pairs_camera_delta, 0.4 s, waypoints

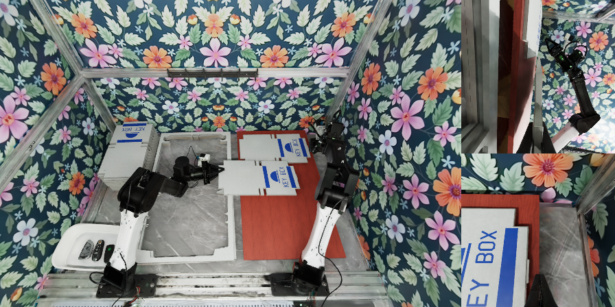R 419 -48 1084, -1 -9 100, 100 -3 1, 0. L -41 77 991, 97 -13 19, 5 -70 -71, 7. Camera 916, 0 -62 -79

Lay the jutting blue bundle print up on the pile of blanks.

R: position x=+0 y=+0 z=-1 rotation rx=+0.0 ry=+0.1 rz=+0.2 | L: position x=+0 y=-15 z=-21 rotation rx=+4.2 ry=+1.6 rz=+0.0 grip=-7
